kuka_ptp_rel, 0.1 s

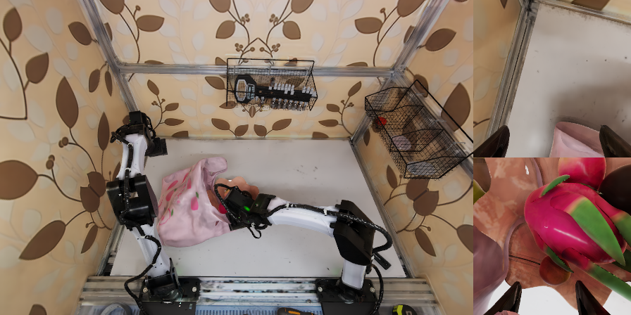R joints 62 109 80 -38 7 41, 224 77 91, 29 28 -91, 36 -92 -17, 54. L joints 14 116 110 -57 0 0, 478 429 188, 44 11 -89, 25 -97 0, 86. Camera -140 83 917, 63 -1 -77, 0 -100 1

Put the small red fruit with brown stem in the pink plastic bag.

R: PTP_REL {A1 -0.18, A2 0.98, A3 0.07, A4 0.54, A5 -0.17, A6 -0.16}
R: GRIP(53.1)
L: GRIP(86.1)
